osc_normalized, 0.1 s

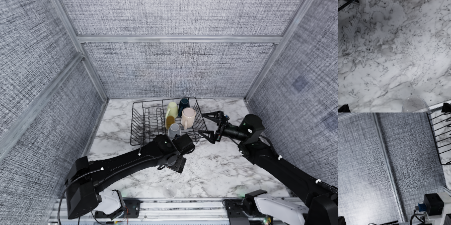R 287 -85 294, 34 94 -4, -24 5 -97, 95. L 174 60 144, 21 -4 -98, -38 -92 -5, 90. Camera -61 65 795, 64 0 -77, 0 -100 0

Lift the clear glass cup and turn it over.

[0.000, 0.000, 0.000, 0.000, 0.000, 0.000, -1.00, -0.090, 0.008, -0.018, 0.003, 0.005, -0.061, -0.89]
